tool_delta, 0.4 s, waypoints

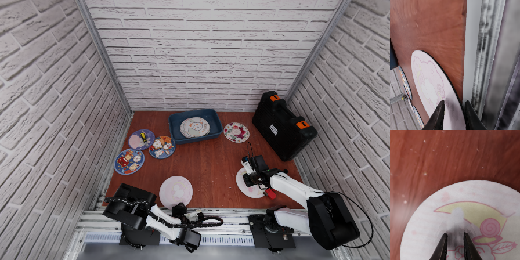R 304 869 343, -9 94 33, 95 -2 31, 20. L -64 878 197, 5 69 72, 0 72 -69, 26. Camera 886, 1 78 63, 100 -1 0

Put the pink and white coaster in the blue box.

R500500500500500500499 L461490494506492504474
